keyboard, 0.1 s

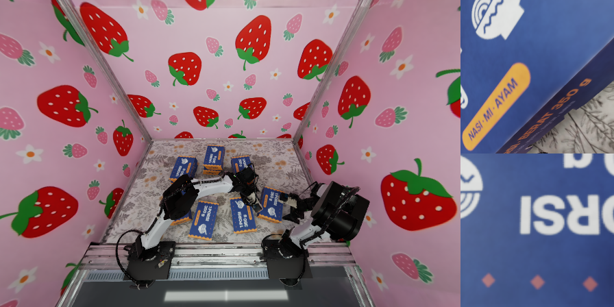R 298 778 249, -54 84 8, 31 10 95, 91. L 149 756 302, 63 77 -12, -74 55 -39, 0. Camera 800, 0 77 64, 100 0 0

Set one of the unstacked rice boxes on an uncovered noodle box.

R> a1 x1 L> f1
